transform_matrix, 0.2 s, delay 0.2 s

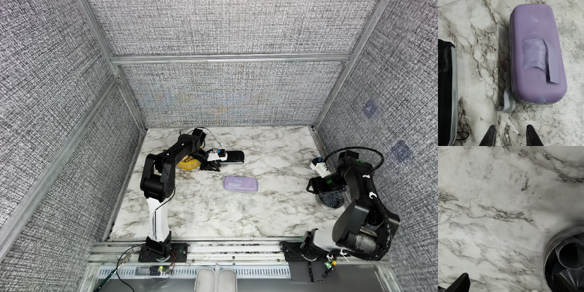R 234 -372 118, 21 21 -96, 23 -96 -16, 73. L 364 71 98, -11 -68 -73, -99 13 2, 26. Camera -144 50 885, 64 2 -77, 0 -100 -2
right matrix: 0.951 0.227 0.211 0.234 0.183 -0.961 0.207 -0.372 0.249 -0.158 -0.955 0.118; gripper: 0.073
left matrix: -0.080 -0.991 -0.107 0.364 -0.724 0.131 -0.678 0.071 0.686 0.024 -0.728 0.098; gripper: 0.026

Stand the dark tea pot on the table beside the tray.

right matrix: 0.987 -0.111 0.117 0.212 -0.116 -0.992 0.040 -0.433 0.112 -0.053 -0.992 0.118; gripper: 0.071
left matrix: -0.079 -0.991 -0.107 0.364 -0.724 0.131 -0.678 0.071 0.686 0.024 -0.728 0.098
